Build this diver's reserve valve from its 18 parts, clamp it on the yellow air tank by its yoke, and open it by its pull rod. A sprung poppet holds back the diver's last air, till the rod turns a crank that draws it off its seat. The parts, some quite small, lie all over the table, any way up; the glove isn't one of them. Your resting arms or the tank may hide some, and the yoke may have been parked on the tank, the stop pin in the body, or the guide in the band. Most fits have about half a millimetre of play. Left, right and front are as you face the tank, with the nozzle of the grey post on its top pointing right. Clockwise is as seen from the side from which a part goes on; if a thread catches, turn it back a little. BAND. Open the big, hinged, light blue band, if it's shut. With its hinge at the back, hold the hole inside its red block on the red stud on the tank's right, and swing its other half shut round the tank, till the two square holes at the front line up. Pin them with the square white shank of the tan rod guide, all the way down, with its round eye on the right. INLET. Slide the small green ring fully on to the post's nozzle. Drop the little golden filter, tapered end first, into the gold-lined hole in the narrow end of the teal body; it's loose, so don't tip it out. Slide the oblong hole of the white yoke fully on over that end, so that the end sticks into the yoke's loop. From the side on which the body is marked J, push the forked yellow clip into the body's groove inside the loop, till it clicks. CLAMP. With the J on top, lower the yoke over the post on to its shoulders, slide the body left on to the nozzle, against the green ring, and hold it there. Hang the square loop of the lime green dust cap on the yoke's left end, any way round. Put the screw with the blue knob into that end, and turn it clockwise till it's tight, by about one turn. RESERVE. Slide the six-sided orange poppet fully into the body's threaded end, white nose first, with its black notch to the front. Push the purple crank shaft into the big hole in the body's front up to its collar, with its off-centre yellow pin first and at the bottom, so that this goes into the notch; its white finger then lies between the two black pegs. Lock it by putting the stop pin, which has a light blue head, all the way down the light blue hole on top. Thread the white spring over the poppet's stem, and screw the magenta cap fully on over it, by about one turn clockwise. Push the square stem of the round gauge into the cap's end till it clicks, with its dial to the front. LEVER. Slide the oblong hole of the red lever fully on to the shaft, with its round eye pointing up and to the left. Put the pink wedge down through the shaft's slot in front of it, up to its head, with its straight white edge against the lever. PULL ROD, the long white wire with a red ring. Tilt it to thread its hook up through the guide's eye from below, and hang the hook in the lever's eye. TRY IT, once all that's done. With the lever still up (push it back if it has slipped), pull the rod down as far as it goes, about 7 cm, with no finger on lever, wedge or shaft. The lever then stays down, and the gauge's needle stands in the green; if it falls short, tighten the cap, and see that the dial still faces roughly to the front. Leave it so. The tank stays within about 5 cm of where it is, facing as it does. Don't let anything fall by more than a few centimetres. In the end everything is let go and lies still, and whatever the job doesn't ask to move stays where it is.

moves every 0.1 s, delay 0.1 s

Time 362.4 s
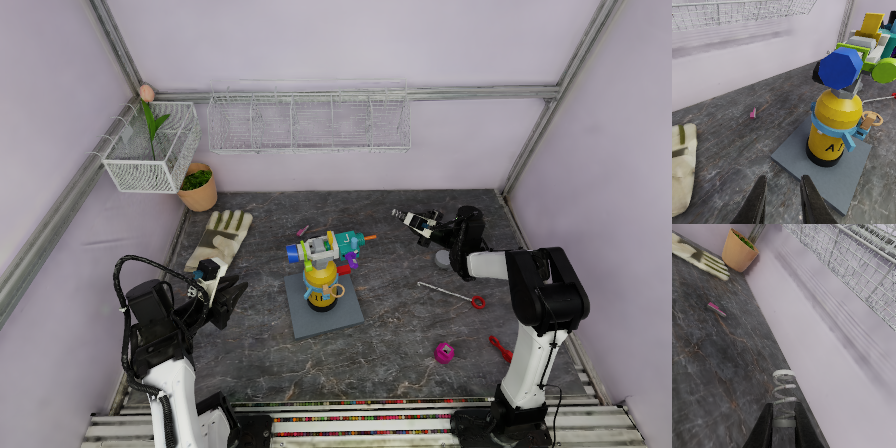C550 R546677401422512561538431561018 L448665344557529577580501440023

R489460436555476486490
R489463436554477486490
R488471442548480487490
R489477448543483489490
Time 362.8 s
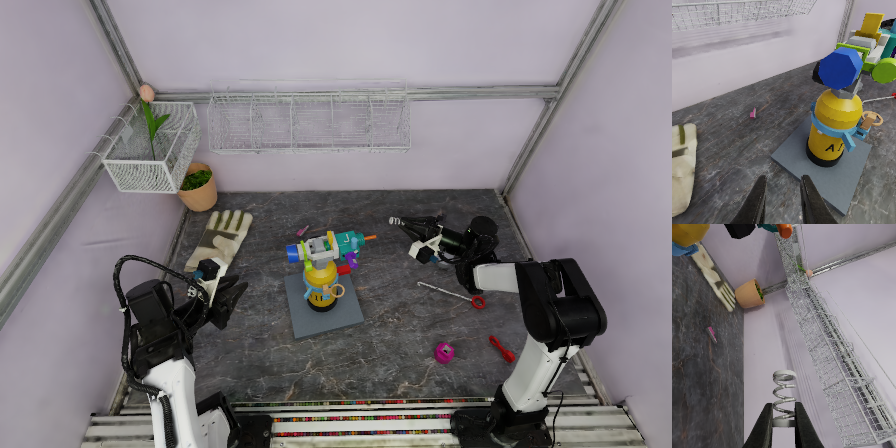C550 R542663384409495541515404523018 L448665344557529577580501440023

R488485461532489491490
R486492470523492493490
R482496478515495495490
R481499483509497497490
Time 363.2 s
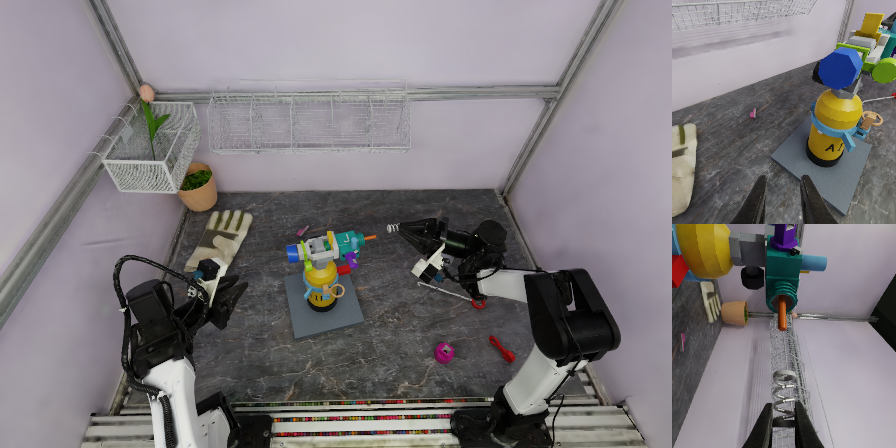C550 R537654373404490527507401488018 L448665344557529577580501440023

R487506490503498498490
R494510496
R501513501496502499490
R502513502495503499490
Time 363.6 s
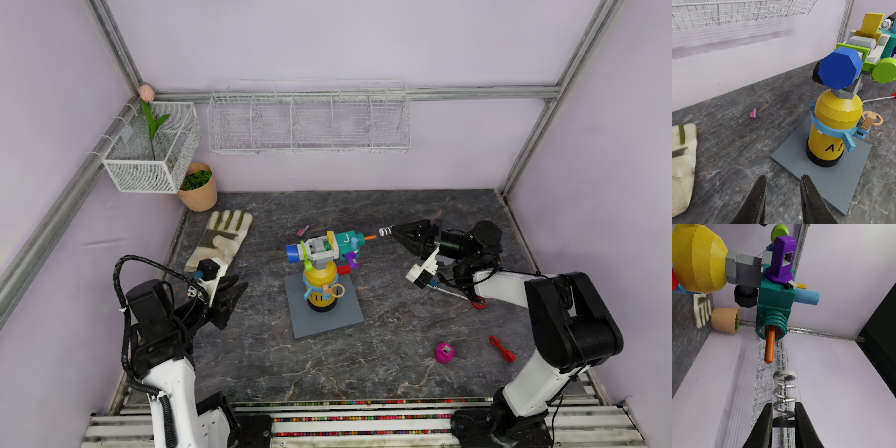C550 R533652369403490522506402479018 L448665344557529577580501440023

R502513502495503499490
R502513502494502499490
R501510502495502500490
R501505502497501500490
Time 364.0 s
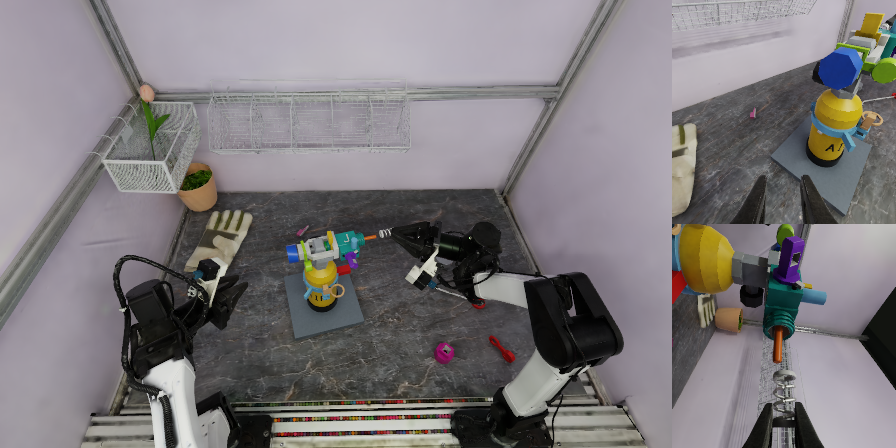C550 R533654369403491523505402481018 L448665344557529577580501440023

R501504501
R501502501
R501502501
hold
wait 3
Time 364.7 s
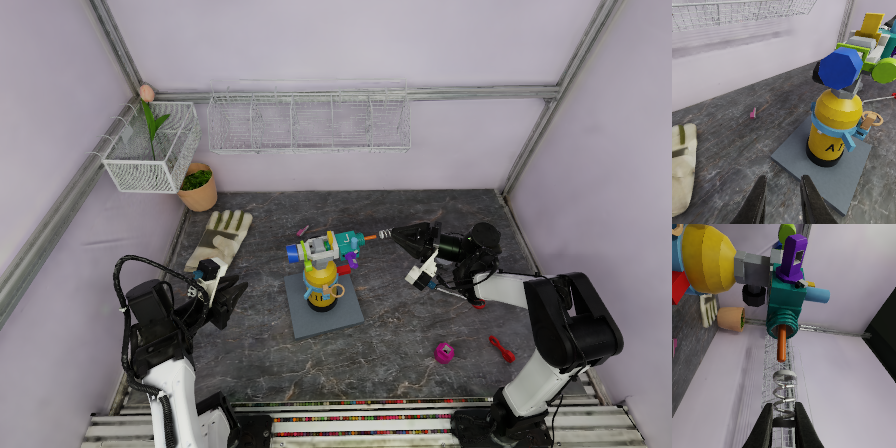C550 R533655369403491524505402482018 L448665344557529577580501440023

hold
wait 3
R498501501499499502490
R497501502499498504490
R496500502499498505490
